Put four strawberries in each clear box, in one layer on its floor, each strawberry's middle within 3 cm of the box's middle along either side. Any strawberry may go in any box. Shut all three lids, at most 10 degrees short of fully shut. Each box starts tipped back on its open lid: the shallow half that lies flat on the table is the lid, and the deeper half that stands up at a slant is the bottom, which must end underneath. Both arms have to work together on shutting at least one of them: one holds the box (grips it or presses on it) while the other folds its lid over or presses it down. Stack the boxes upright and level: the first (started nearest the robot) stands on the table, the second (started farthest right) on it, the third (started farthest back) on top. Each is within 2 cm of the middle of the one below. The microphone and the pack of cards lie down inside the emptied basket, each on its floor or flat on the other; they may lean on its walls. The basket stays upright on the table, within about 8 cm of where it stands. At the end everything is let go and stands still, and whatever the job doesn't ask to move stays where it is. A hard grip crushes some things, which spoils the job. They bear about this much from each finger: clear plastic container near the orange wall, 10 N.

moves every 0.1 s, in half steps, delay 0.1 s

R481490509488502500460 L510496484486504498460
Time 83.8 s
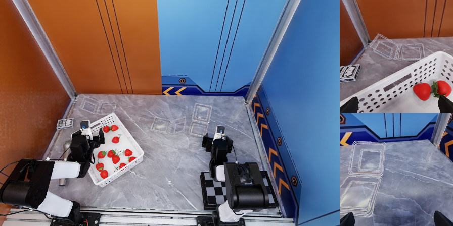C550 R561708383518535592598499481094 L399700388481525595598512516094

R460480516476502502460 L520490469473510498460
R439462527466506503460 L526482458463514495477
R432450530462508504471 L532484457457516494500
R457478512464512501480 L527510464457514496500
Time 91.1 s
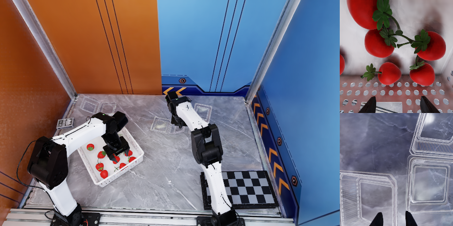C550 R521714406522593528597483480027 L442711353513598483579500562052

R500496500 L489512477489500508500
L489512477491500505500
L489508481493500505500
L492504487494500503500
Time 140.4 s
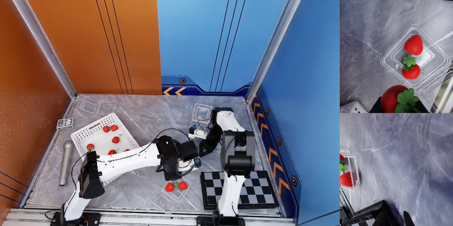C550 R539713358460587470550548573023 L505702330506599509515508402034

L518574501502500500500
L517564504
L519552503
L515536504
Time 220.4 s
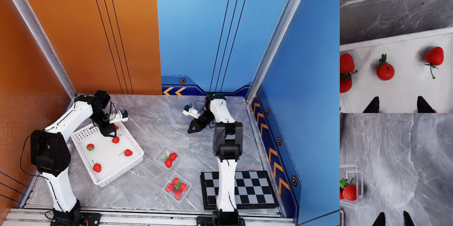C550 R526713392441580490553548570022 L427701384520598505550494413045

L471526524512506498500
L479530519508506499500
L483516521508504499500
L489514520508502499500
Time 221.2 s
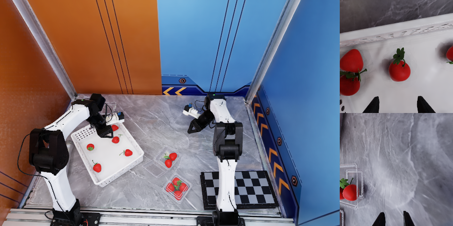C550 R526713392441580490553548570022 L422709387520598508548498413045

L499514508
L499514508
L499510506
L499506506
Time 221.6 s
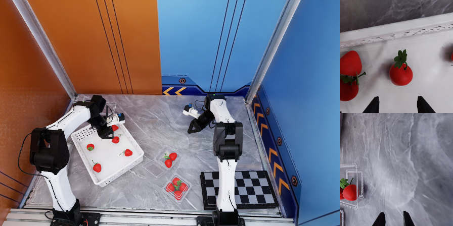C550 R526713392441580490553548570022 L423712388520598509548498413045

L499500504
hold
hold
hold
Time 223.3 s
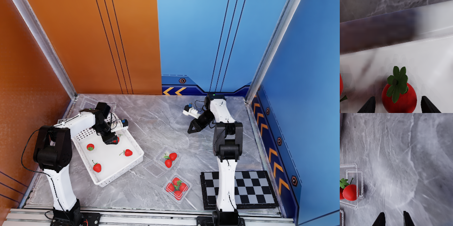C550 R526713392441580490553548570022 L425724387521597509547499412054

L505508503
L503502504
hold
hold
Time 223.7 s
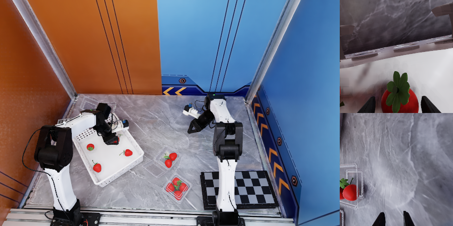C550 R526713392441580490553548570022 L425725388521597510547499412054

hold
L502502500500498500474
L500502500500498500474
L500500500500500500486
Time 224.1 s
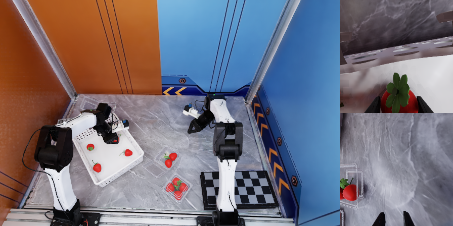C550 R526713392441580490553548570022 L426725388521597510548499412038

L498500500500500500494
L498500500500500500494
L498500500500500500494
L495482497500500502504
L491462495
L489434494499504504500
L487406496501508506500
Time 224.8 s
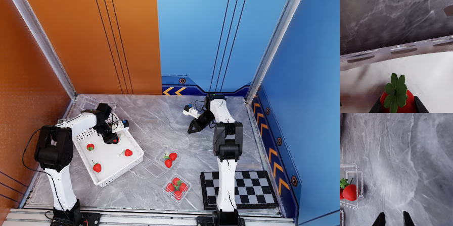C550 R526713392441580490553548570022 L425725387520598508548497412034

L490366499503512508500
L491342493501516510500
L522346472502520512500
L551366450500524514500
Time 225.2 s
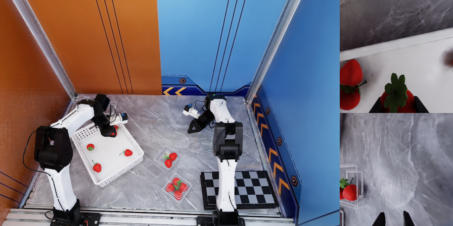C550 R526713392441580490553548570022 L425709390518598508544499410034

L575416430496522513500
L577450432496516511500
L567468446499508508500
L539470466
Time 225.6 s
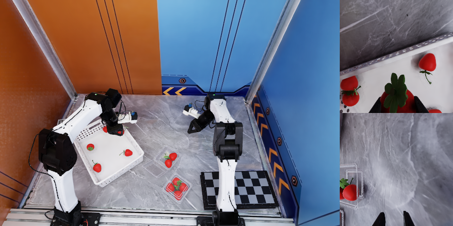C550 R526713392441580490553548570022 L440699382514599504531499405034

L541468474507500503500
L551468472508500503500
L564468468508502503500
L555466474508504501500
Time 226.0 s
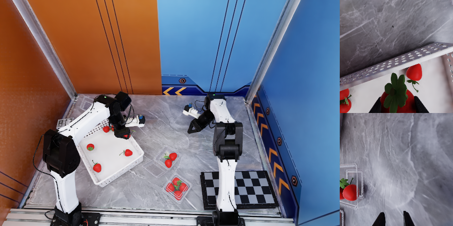C550 R526713392441580490553548570022 L449699377512599503529499404034

L553466478508502501500
L556466482510500501500
L568472478508502501500
L554480480506502501500
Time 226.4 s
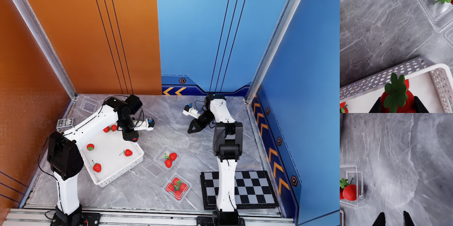C550 R526713392441580490553548570022 L460697373512599505525502403034

L554488480505502503500
L556492482503502504500
L568490480505502503500
L554488482
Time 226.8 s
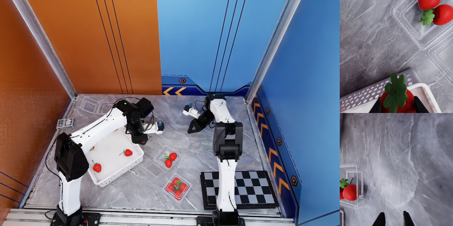C550 R526713392441580490553548570022 L471697369512599506521503402034

L553490478503502504500
L556492480503502506500
L568494480505504505500
L552496480505502505500
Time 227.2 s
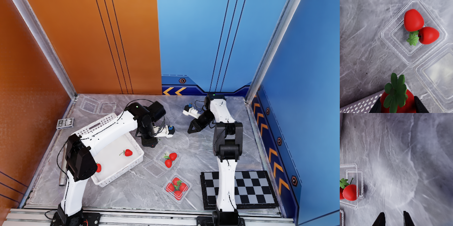C550 R526713392441580490553548570022 L482697365511599507517505402034

L534520481499500508500
L519544489496498513500
L516562498494498515500
L512574500494498515500
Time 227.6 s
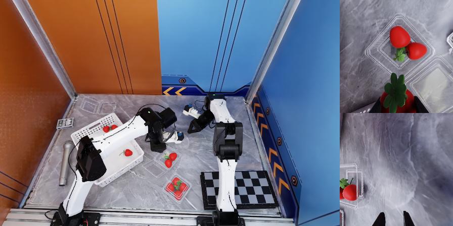C550 R526713392441580490553548570022 L490702361508600504515503401034

L506568499496500513500
L503554504497500508500
L499546506499498506500
L499536506
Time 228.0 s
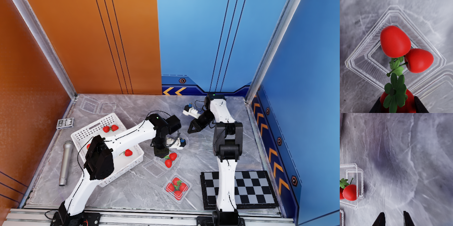C550 R526713392441580490553548570022 L491714360501600499514499401034

L497532507
L497526507
L499524508502500502500
L499522506
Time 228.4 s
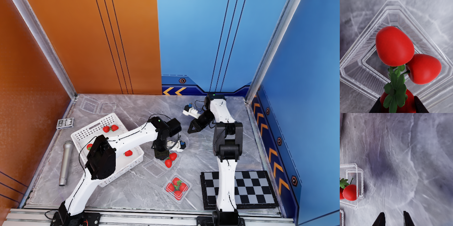C550 R526713392441580490553548570022 L491719360500600498515498401034

L499520508
L497520507
L497520507
L497518505
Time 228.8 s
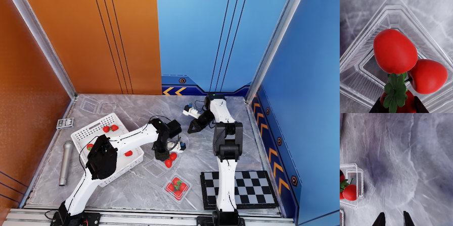C550 R526713392441580490553548570022 L491722360500600498515498401034

L495512505
L495508505
L497504507
L497502505
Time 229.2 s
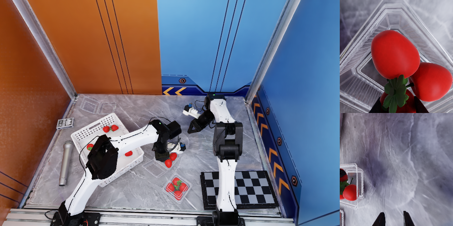C550 R526713392441580490553548570022 L491723360500600498515498401034

L495502505
L495502505
L494502503
L496502503
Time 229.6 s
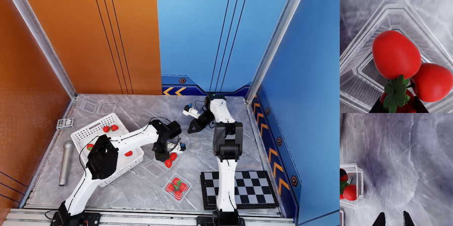C550 R526713392441580490553548570022 L491724360500600499515499401034

hold
hold
hold
hold
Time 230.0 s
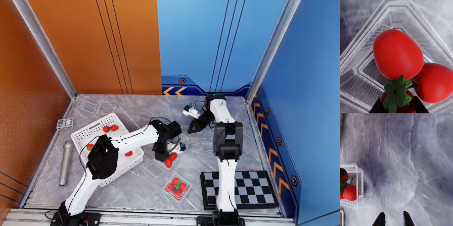C550 R526713392441580490553548570022 L491724360499600499515499401034

hold
L500500498498500502514
L500498498500500502508
hold
L500494502
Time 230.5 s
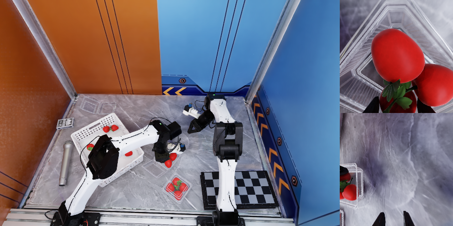C550 R526713392441580490553548570022 L490725360498600499515499401044

L500494502
L502492502
L502494502
L502494502
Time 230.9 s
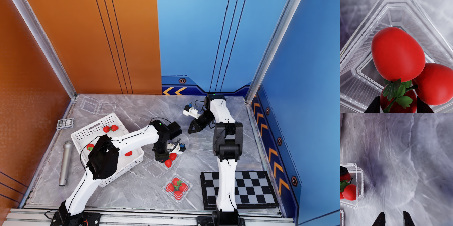C550 R526713392441580490553548570022 L490724360498600499515499401042

hold
L502478500
L502460500
L502436500503496495500
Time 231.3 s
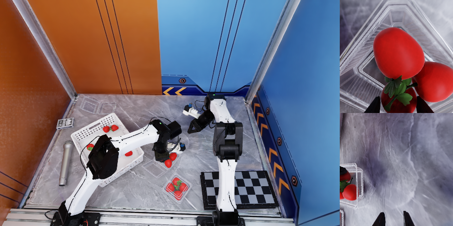C550 R526713392441580490553548570022 L490723361498600499515500401042

L498424498503492493500
L487400496508486489500
L484366498513480482500
L460370504514480484500
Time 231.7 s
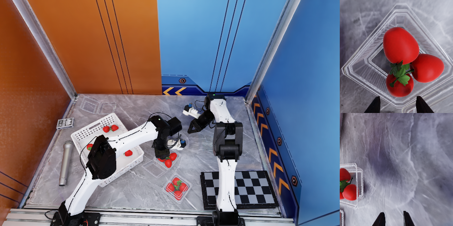C550 R526713392441580490553548570022 L490715361500600501518501402042

L437394509510482488500
L417430516504484497500
L402470519499486504500
L401488517497488507500
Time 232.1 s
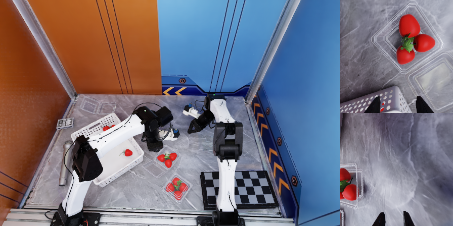C550 R526713392441580490553548570022 L483699363505600506526504404042

L401492513497492505500
L435482510
L437478511504498497500
L433480512504500499500
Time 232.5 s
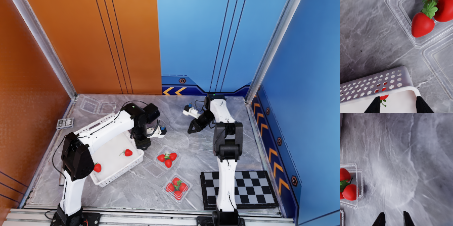C550 R526713392441580490553548570022 L468700365500600502533502405042

L415484515502498500500
L436482516
L434482516504498499500
L431484514504500499500
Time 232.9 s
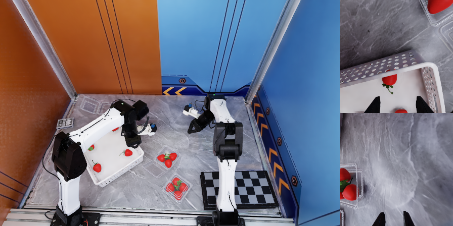C550 R526713392441580490553548570022 L457699367498600501536502407042

L417488512502500502500
L435486512
L435484512504500499500
L432486508502500500500
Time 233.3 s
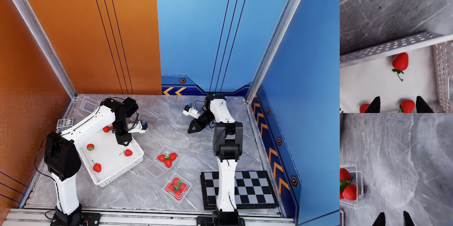C550 R526713392441580490553548570022 L446699370496600500538501408042

L416488508500498502500
L432488508
L432488506502500502500
L430488502500500502500
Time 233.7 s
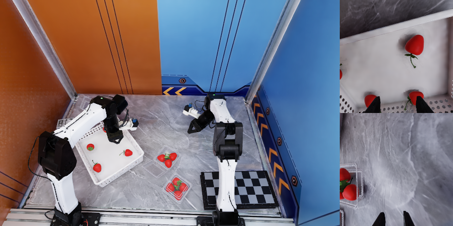C550 R526713392441580490553548570022 L435699373495600499541501409042

L416488504498500502500
L432486502
L431486500500500502500
L429488500501500504500
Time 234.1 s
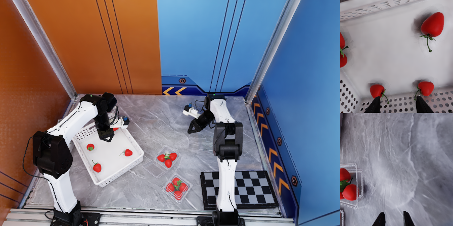C550 R526713392441580490553548570022 L423699375493600498544501410042

L417488502499500504500
L431488500
L431488500499500504500
L430490504499500504500
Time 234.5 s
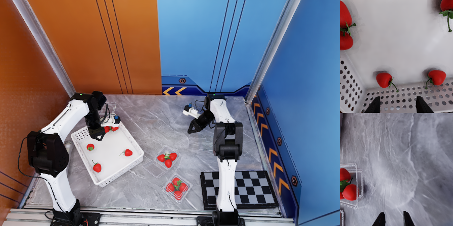C550 R526713392441580490553548570022 L412699377491600496546501411042

L418490508499498504500
L434492508
L448518504
L462540500494504501500
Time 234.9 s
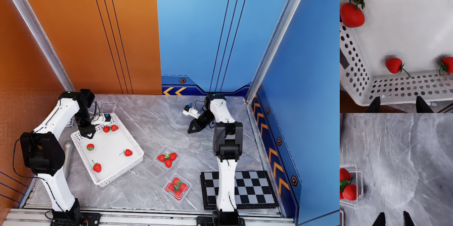C550 R526713392441580490553548570022 L400697378489599496549502413042

L464554501494504501500
L464554503
L474540504498500500500
L484534504
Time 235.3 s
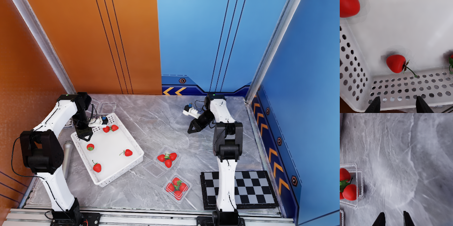C550 R526713392441580490553548570022 L396703378489599493548500412042

L492532503
L494536499
L494534499
L492532499
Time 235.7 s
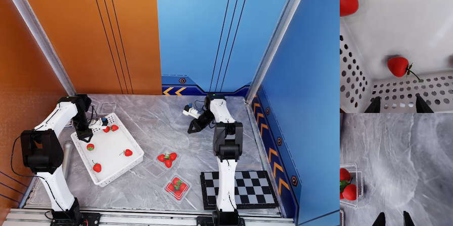C550 R526713392441580490553548570022 L395706378489599494548500412042

L492532499498500500500
L492532497
L493528497
L493522497
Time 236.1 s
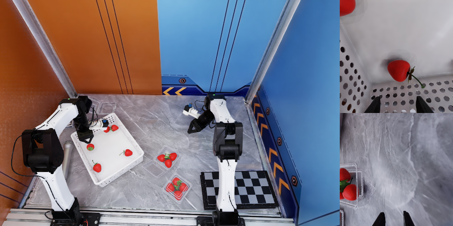C550 R526713392441580490553548570022 L395709378488599494548500412042

L493516497
L493514497
L495514495
L495514495
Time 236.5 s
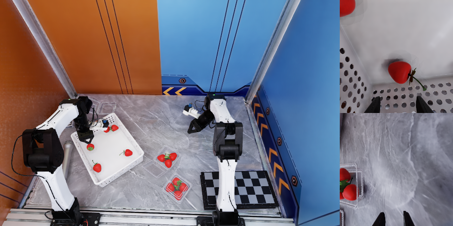C550 R526713392441580490553548570022 L394710379488599494548500412042

L495512495
L498508498
hold
hold
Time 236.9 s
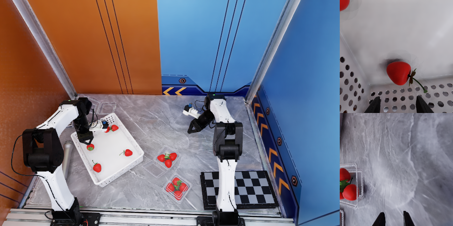C550 R526713392441580490553548570022 L394711378488599493548499412042

hold
hold
hold
L499522496500500498512
L499538496498500498512
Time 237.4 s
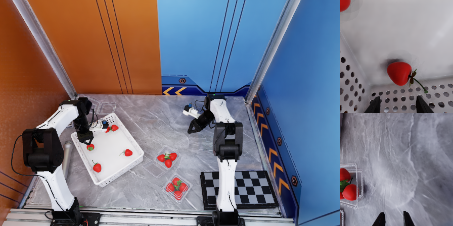C550 R526713392441580490553548570022 L394712378488599493548500412045

L499548496500500498507
L501532504
L499524508
L498520510
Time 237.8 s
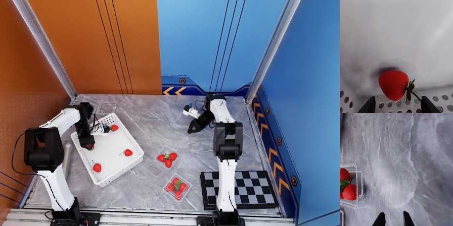C550 R526713392441580490553548570022 L393718376488599491548497412054

L497522508
L499522504
L499520506
L499516506
